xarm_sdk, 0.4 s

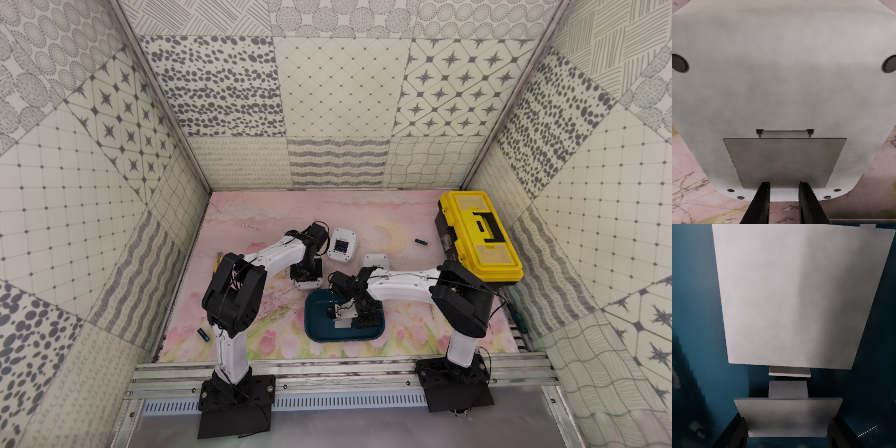R 171 -77 20, -1 -13 -99, 100 -1 -1, 53. L 313 102 41, 8 -1 -100, -3 -100 1, 20. Camera -110 63 902, 60 -7 -80, -9 -100 2
right.set_servo_cartesian([171.5, -77.3, 19.8, -179.7, 7.3, 89.2])
right.set_gripper_position(486)
left.set_servo_cartesian([313.0, 102.2, 41.1, 179.7, -4.3, -1.6])
left.set_gripper_position(188)

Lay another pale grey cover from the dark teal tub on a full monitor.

right.set_servo_cartesian([201.2, -82.0, 123.8, -183.0, 4.8, 70.2])
right.set_gripper_position(388)
left.set_servo_cartesian([305.6, 104.1, 64.7, 179.8, -4.2, -1.8])
left.set_gripper_position(181)
